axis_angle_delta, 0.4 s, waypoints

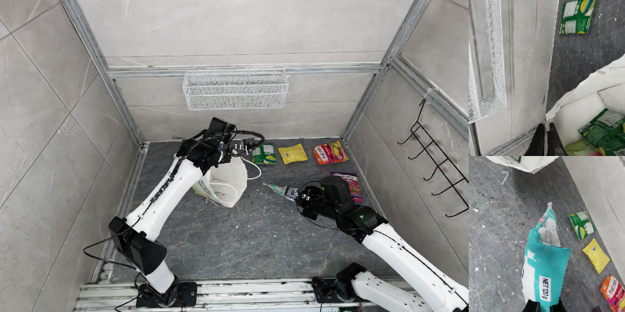R 263 -150 215, 63 46 -63, 78 -40 48, 7. L 409 106 339, 76 -9 -64, -65 -12 -75, 3. Camera -112 70 903, 64 -1 -77, -2 -100 -1

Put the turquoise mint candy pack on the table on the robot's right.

right position: 4.5 -5.2 -1.1; rotation: -0.60 -0.74 -0.30 19.9; gripper: 0.1
left position: -0.4 -1.8 -1.6; rotation: 0.76 0.57 -0.30 11.2; gripper: 0.0
